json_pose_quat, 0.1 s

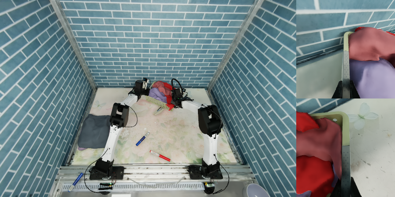R 528 -209 72, 64 -25 -73, -46 -88 -10, 12. L 655 46 85, 71 -51 -48, -47 -86 22, 13. Camera -125 69 895, 64 -2 -77, -1 -100 2
{"right": {"position": [0.528, -0.209, 0.072], "rotation": [0.041, 0.899, -0.239, 0.365], "gripper": 0.012}, "left": {"position": [0.655, 0.046, 0.085], "rotation": [0.214, 0.847, -0.159, 0.460], "gripper": 0.013}}

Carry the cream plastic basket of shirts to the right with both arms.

{"right": {"position": [0.526, -0.210, 0.095], "rotation": [0.046, 0.897, -0.241, 0.368], "gripper": 0.000}, "left": {"position": [0.652, 0.048, 0.105], "rotation": [0.210, 0.851, -0.156, 0.455], "gripper": 0.000}}
